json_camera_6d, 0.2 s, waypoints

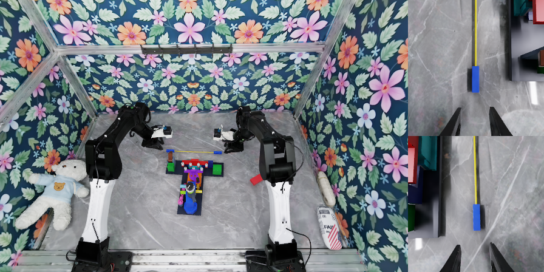R 107 59 1015, -49 52 70, 6 -78 62, 34. L -208 46 1031, 51 56 65, -6 78 -62, 33. Camera 883, -1 -62 -78
{"right": {"position": [0.107, 0.059, 1.015], "rotation": [-0.870, -0.346, -0.352, 0.058, -0.781, 0.622], "gripper": 0.034}, "left": {"position": [-0.208, 0.046, 1.031], "rotation": [0.860, -0.277, -0.429, -0.060, 0.779, -0.624], "gripper": 0.033}}

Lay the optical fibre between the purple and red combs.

{"right": {"position": [0.105, 0.061, 1.020], "rotation": [-0.873, -0.344, -0.347, 0.059, -0.780, 0.623], "gripper": 0.033}, "left": {"position": [-0.204, 0.048, 1.034], "rotation": [0.860, -0.274, -0.431, -0.062, 0.781, -0.621], "gripper": 0.033}}
